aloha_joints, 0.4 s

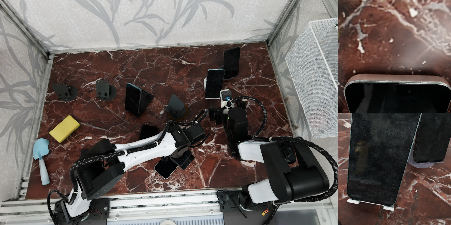R joints 10 93 20 50 10 -7, 381 -267 77, 92 -1 -40, 6 -98 18, 91. L joints -63 124 89 -54 -1 -18, 185 -54 13, 0 1 -100, -70 -71 -1, 90. Camera 13 -34 864, 39 0 -92, -5 -100 -2
[-1.096, 2.162, 1.562, -0.946, -0.012, -0.318, 0.99, 0.179, 1.623, 0.345, 0.869, 0.183, -0.128, 1.00]

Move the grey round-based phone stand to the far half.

[-1.091, 2.097, 1.571, -0.971, -0.030, -0.306, 1.00, 0.179, 1.623, 0.345, 0.869, 0.183, -0.128, 1.00]
